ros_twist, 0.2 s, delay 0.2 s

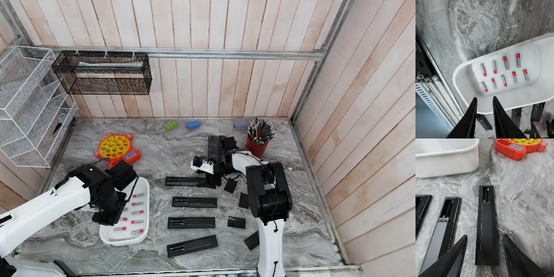R 396 -80 38, -2 76 -64, 100 1 -2, 60. L 196 187 118, 1 7 -100, 99 -16 -1, 27. Camera -86 -97 879, 64 -1 -77, 2 -100 3

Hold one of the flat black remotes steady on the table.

right_twist: {linear: {x: 0.001, y: 0.000, z: -0.021}, angular: {x: 0.00, y: 0.00, z: 0.00}}
right_gripper: {position: 0.060}
left_twist: {linear: {x: 0.002, y: -0.001, z: -0.001}, angular: {x: 0.00, y: 0.00, z: 0.00}}
left_gripper: {position: 0.027}
